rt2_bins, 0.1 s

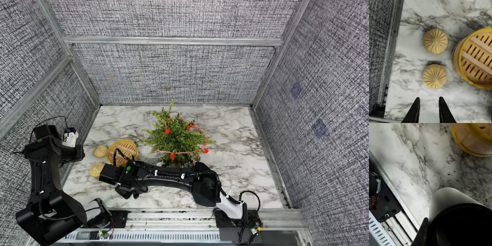R 111 189 110, 17 29 -94, 85 -53 -1, 7. L 230 428 177, 39 7 -92, 19 -98 1, 25. Camera -138 -51 860, 64 -1 -77, -1 -100 1

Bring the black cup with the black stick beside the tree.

0 128 128 127 128 128 128 255 128 128 128 128 128 128 184
